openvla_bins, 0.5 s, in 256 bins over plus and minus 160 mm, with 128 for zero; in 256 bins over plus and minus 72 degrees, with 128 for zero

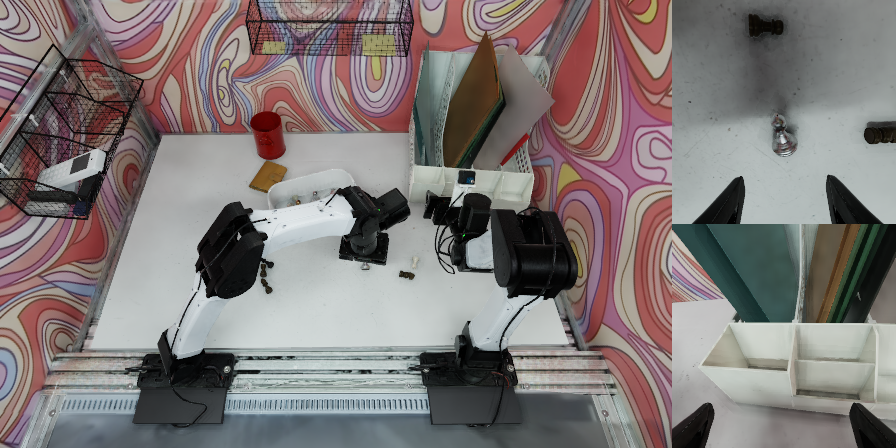R 285 -74 987, -6 -61 79, 99 3 10, 90. L 70 80 915, 10 43 90, 98 12 -17, 58. Camera 879, -1 -56 -83

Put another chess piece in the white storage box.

128 128 128 128 128 128 255 133 156 154 129 123 127 168
